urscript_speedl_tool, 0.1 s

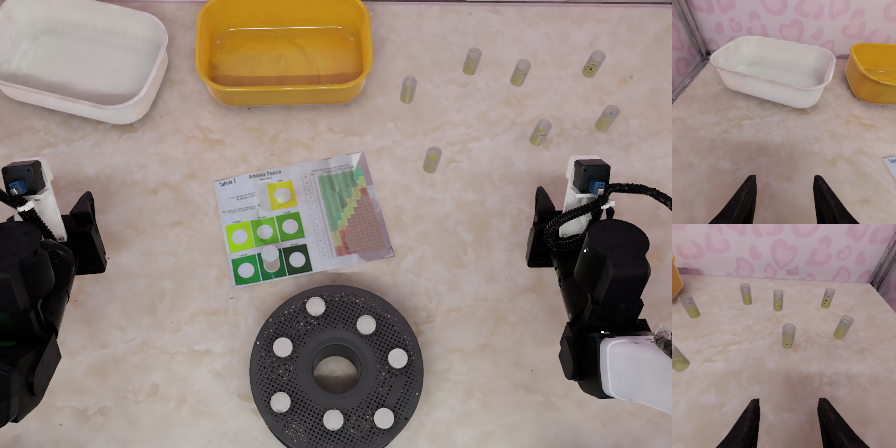R 294 791 368, 2 39 92, 100 -6 0, 43. L -300 771 343, -6 43 90, 100 -4 9, 43. Camera 877, 2 92 38, 100 -2 0

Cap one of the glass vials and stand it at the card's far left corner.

speedl(in_tool([0.022, -0.113, 0.070, 0.61, 0.00, -0.19]), a=5) # right
rq_move(141) # right
speedl(in_tool([-0.035, 0.116, -0.068, 0.06, -0.46, -0.18]), a=5) # left
rq_move(140) # left
